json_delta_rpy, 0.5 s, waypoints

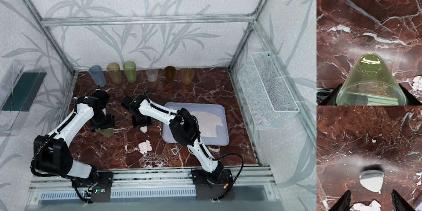R 276 52 52, 0 0 -100, 17 -99 0, 58. L 236 243 117, -3 0 -100, 22 -98 -1, 72. Camera -132 -36 963, 51 0 -86, -2 -100 -1

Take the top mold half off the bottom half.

{"right": {"position": {"x": 0.4, "y": 0.4, "z": -23.2}, "rotation": {"roll": -0.8, "pitch": 0.7, "yaw": -0.7}, "grip": 0.62}, "left": {"position": {"x": 4.0, "y": -0.4, "z": 4.6}, "rotation": {"roll": -0.3, "pitch": -1.2, "yaw": -0.3}, "grip": 0.55}}
